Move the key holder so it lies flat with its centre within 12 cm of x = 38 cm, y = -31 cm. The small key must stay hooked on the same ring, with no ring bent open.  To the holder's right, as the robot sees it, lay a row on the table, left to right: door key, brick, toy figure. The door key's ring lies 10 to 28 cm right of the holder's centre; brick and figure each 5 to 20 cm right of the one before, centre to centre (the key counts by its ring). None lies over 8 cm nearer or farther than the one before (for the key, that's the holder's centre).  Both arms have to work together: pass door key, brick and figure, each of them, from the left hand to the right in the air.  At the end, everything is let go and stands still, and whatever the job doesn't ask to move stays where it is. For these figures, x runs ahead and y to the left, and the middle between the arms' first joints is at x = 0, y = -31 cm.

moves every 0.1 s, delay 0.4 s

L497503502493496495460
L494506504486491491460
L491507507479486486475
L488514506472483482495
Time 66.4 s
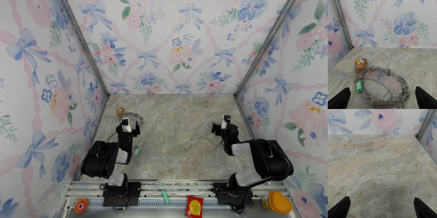C552 R602704378511539591599495490091 L444692373488512599599502512092

L486529502465481480500
L485539497460481480500
L484542492459480480500
L485541490459480480500
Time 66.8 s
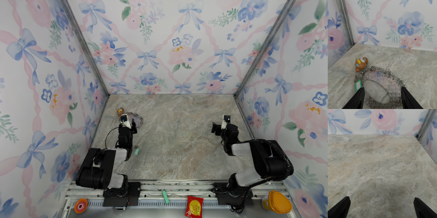C552 R602704378511539591599495490091 L443687378482523596598492520048

L483541487459479480500
L485537485460479479500
L488533485461480478500
L490530484462481478500
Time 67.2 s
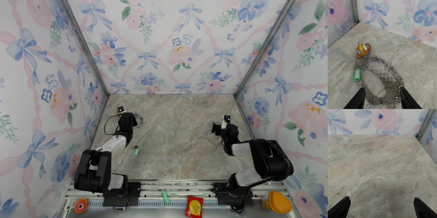C552 R602704378511539591599495490091 L441691383476555580590482539048

L492528483462481478500
L493527480461481478500
L495524479462481478500
L496522478462482478500
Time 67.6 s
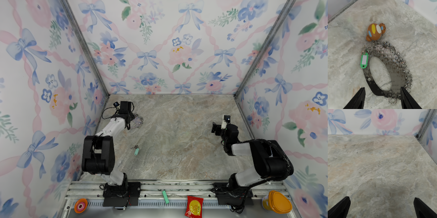C552 R602704378511539591599495490091 L435697386477581553576481562048

L500518474467485481500
L502515473472488485500
L505510470479493490500
L506506474484496493500
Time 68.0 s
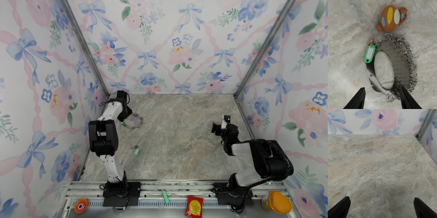C552 R602704378511539591599495490091 L431701389488596524560488579048

L504505478489497496500
L502504484491498497500
L500505487493498498500
L500505488493498499500
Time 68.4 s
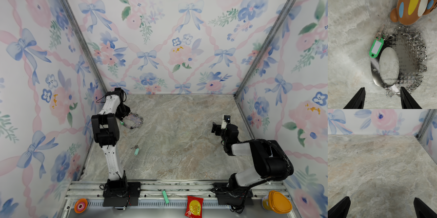C552 R602704378511539591599495490091 L431704387498600507553495585048

L499505490494498499500
L500504493496499499500
L500501496
hold
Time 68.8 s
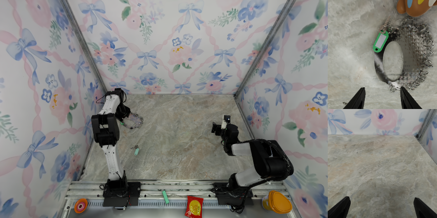C552 R602704378511539591599495490091 L432704385500600503552498586048

hold
hold
hold
L501514501500499501500
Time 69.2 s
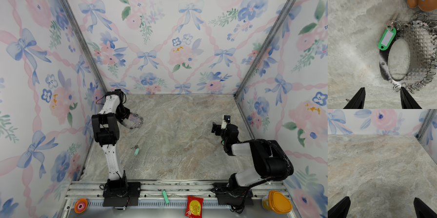C552 R602704378511539591599495490091 L432705383500600499551501586048

L502528501500497501500
L503543501500496501500
L503549502501497501500
L502543506502498501500
L501534509504499501500
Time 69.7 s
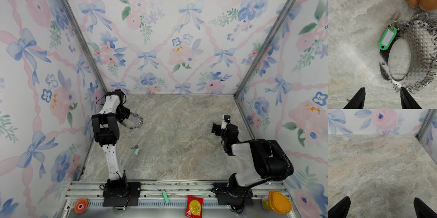C552 R602704378511539591599495490091 L432707382501600499550501587048

L500521510504500501500
L500513508504500501500
L501509506
L501508503
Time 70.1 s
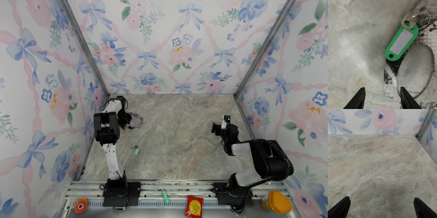C552 R602704378511539591599495490091 L432721381501600496547503588048

L502507501
L502507500
L502506499
L502506499
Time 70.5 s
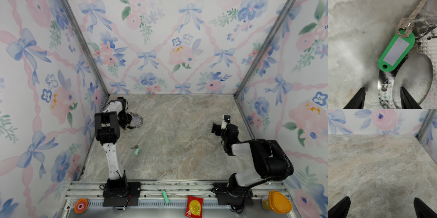C552 R602704378511539591599495490091 L432722383501600500546500589048

L501506499
L500504499
L500502500
L500502500
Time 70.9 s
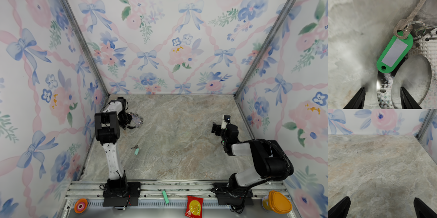C552 R602704378511539591599495490091 L432723383501600500546500589048

L500502500
L500503500
L500503500
L500502500
L500502500
L500502500
L500502500
L500502500
L500502500500500501460
L500501499500500501460
L500501498499500500471
L500501498499500500481
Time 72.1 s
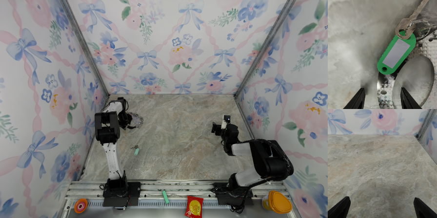C552 R602704378511539591599495490091 L432723383501600500546500589048

L501501499499500500481
L501501499499500500481
L500500499
L501490498
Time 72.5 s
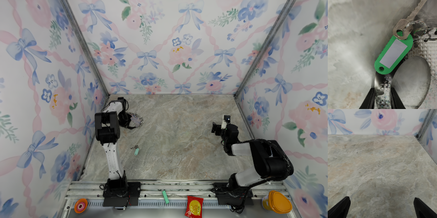C552 R602704378511539591599495490091 L432723383500600500546500589020

L502480498
L511467496
L519454494
L531444493
L539436493504500500490
L549438490506499500490
L556443488507498499490
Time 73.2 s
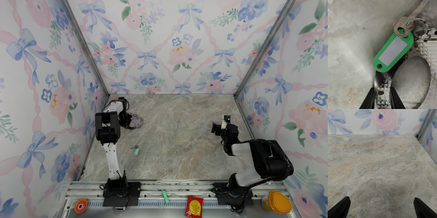C552 R602704378511539591599495490091 L435722381500600496547504588020

L564459484506497499490
L569473480505496499490
L566485479504495499490
L562489483505494498490
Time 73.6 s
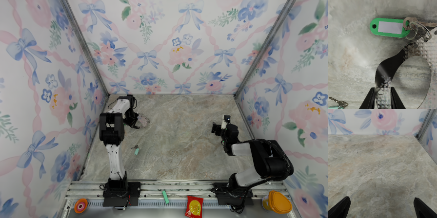C552 R602704378511539591599495490091 L451712378499600495550505587020

L553492492507493498490
L547495496508493497490
L544500498507494497490
L543505497505494497490
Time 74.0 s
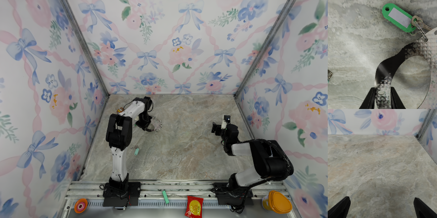C552 R602704378511539591599495490091 L474713369497600493552508585020

L542509497504495497490
L542510497504496498490
L534506499504496497490
L528502502504496497490
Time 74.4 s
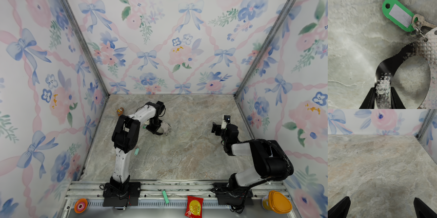C552 R602704378511539591599495490091 L489716366498600496550504587020

L522499504504496497490
L519499503503497498490
L516499502502498498490
L512500501
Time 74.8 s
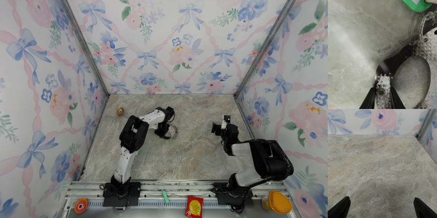C552 R602704378511539591599495490091 L500723363497600497549504587020

L507499501
L505499501
L505499501
L505499501
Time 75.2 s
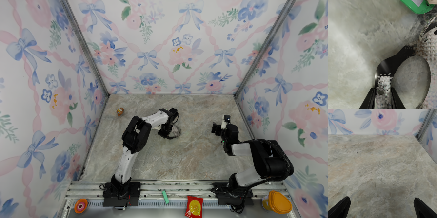C552 R602704378511539591599495490091 L504723363498600500547501588020

L505499501
L505499501
L505499501
L504499501
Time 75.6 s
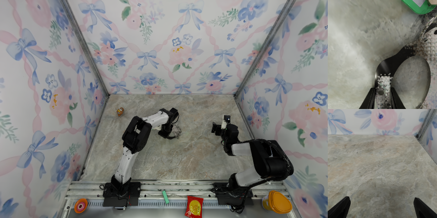C552 R602704378511539591599495490091 L505723363498600500546501589020

L503499500
L502499500
L502499500
L502499500
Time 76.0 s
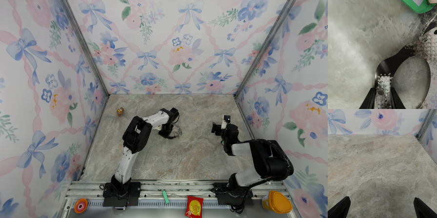C552 R602704378511539591599495490091 L505723363498600500546501589020

hold
hold
hold
hold
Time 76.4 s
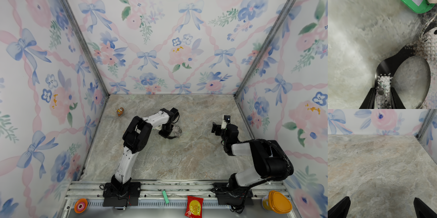C552 R602704378511539591599495490091 L505723363498600500546501589020

hold
hold
hold
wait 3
L501499500500501499521
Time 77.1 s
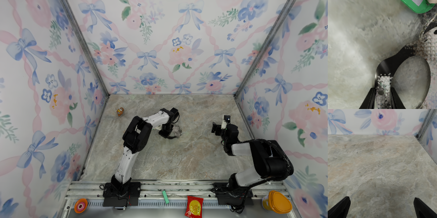C552 R602704378511539591599495490091 L505723363498600500546501589020

L501498500500501499521
L500490500500500500518
L495481499
L486465494
L476451488
L460445479500504502500
L450442473501508502500
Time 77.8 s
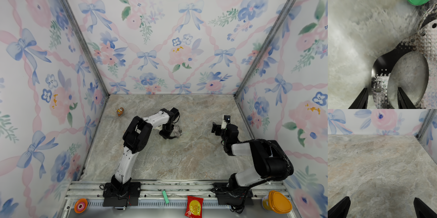C552 R602704378511539591599495490091 L507723363501600500546499589039

L443458470500518502500
L444475472500526503500
L447489472499534504500
L451494475500539503500
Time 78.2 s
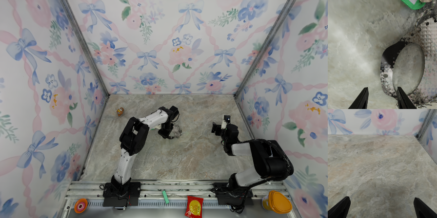C552 R602704378511539591599495490091 L502712359502600500549499587039

L454493479502541501500
L456492481504543500500
L457492481504543499500
L457493481504544499500
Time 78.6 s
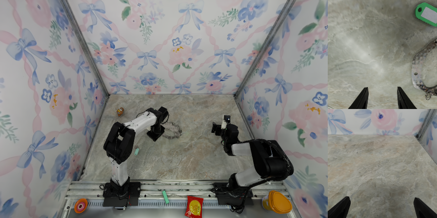C552 R602704378511539591599495490091 L487710349500600496570503571039

L457494482504544500500
L457495481504544500500
L458495481504544500500
L459496481504543500500
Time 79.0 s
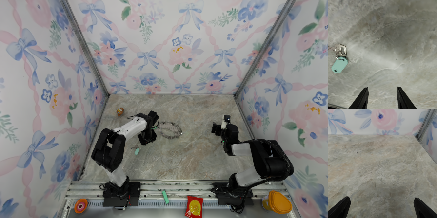C552 R602704378511539591599495490091 L474711342500600496592501540039

L467495486504536501500
L475495490504530501500
L484494495503520502500
L489494498503512502500
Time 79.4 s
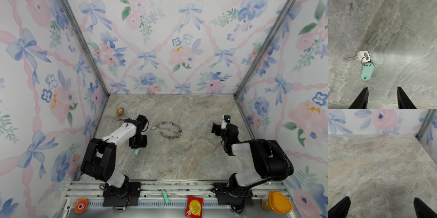C552 R602704378511539591599495490091 L461712335501600497600499503039

L492493499503506502500
L492493499503503502500
L492493499503502502500
L492493499503501502500
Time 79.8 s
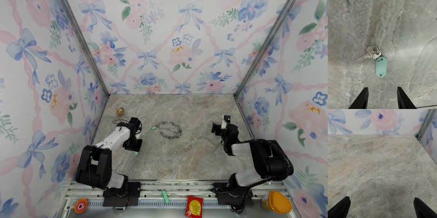C552 R602704378511539591599495490091 L457712333501600497598498480039

L493494499
L495497498
L496500496
L498501497
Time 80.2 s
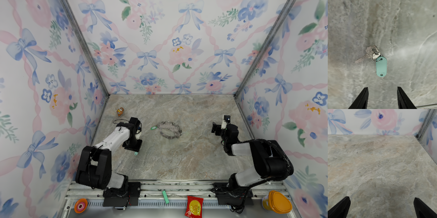C552 R602704378511539591599495490091 L456711333501600500597498477039

L499500498
hold
hold
hold
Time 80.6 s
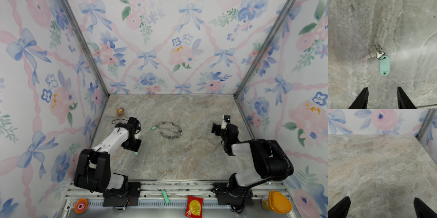C552 R602704378511539591599495490091 L455710333500600500597500476039

hold
L503510504
L505521508
L507532509
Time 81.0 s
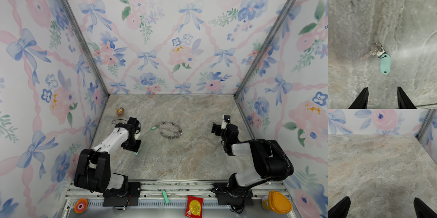C552 R602704378511539591599495490091 L455710332499600500597501476039

L507539509
L506533510
L505525511503499499500
L505516511504499499500
L504512508
L503508505
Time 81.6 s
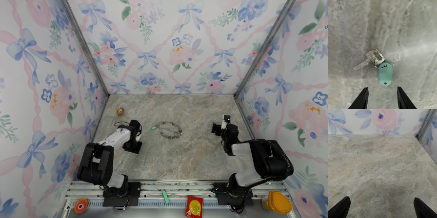C552 R602704378511539591599495490091 L455720332499600497597500476039

L503507503
L503506502
L502506501
L502506500
